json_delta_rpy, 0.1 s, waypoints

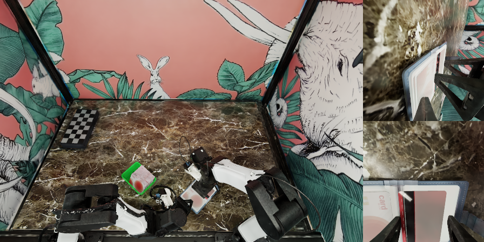R 212 -178 20, 12 5 -99, 73 -68 6, 60. L 145 -117 23, 62 -59 -51, 37 -35 86, 0. Camera -128 -75 881, 63 -1 -77, 0 -100 1

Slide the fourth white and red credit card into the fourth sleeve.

{"right": {"position": {"x": 4.0, "y": -9.2, "z": 1.0}, "rotation": {"roll": -0.9, "pitch": 0.2, "yaw": 0.4}, "grip": 0.64}, "left": {"position": {"x": -2.7, "y": 2.1, "z": -6.9}, "rotation": {"roll": 1.8, "pitch": 0.9, "yaw": -0.3}}}
